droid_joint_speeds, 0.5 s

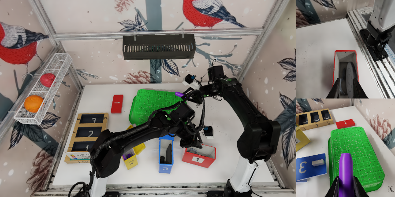R joints 8 107 103 -52 -48 -50, 432 -124 245, 26 78 -57, 95 -32 0, 21. L joints -56 112 97 -37 37 38, 194 -169 188, -23 -73 -64, -96 29 1, 19. Camera -109 48 894, 63 2 -78, 0 -100 -3

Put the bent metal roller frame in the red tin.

[0.00, 0.00, 0.00, 0.00, 0.00, 0.00, 1.00, 0.01, -0.01, -0.01, 0.00, 0.01, 0.00, 0.78]
